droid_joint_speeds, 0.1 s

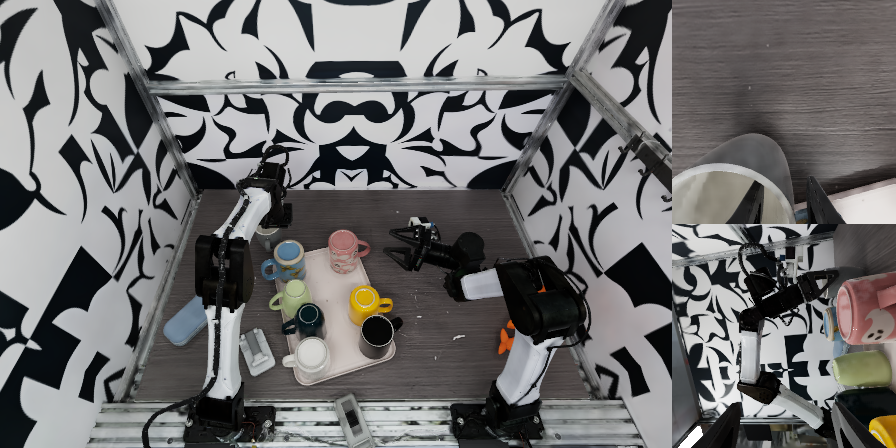R joints 11 110 44 75 -64 105, 375 -81 196, 27 96 8, -8 11 -99, 68. L joints -8 131 118 -57 -2 -7, 521 234 91, 32 -1 -95, -1 -100 0, 33. Camera -119 64 893, 62 -1 -78, -1 -100 0

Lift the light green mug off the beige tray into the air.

[0.00, 0.00, 0.00, 0.00, 0.00, 0.00, 0.28, -0.02, -0.10, 0.20, -0.44, -0.01, 0.14, 0.63]
